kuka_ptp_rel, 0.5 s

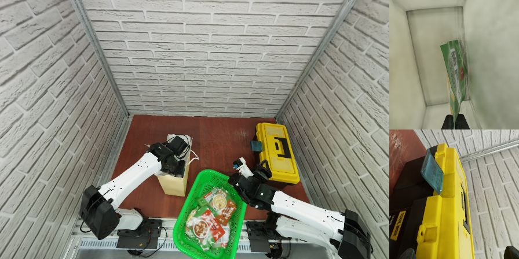R joints 55 58 31 -32 81 -15, 240 -256 202, 85 -51 -14, -3 -33 94, 77. L joints -35 79 69 -66 0 -24, 227 140 159, 18 -13 -97, -21 -97 9, 2. Camera -99 60 890, 63 0 -78, 2 -100 2

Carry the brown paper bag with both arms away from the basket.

R: GRIP(76.3)
L: PTP_REL {A1 -0.02, A2 0.03, A3 0.22, A4 -0.20, A5 -0.06, A6 0.00}
L: GRIP(0.0)
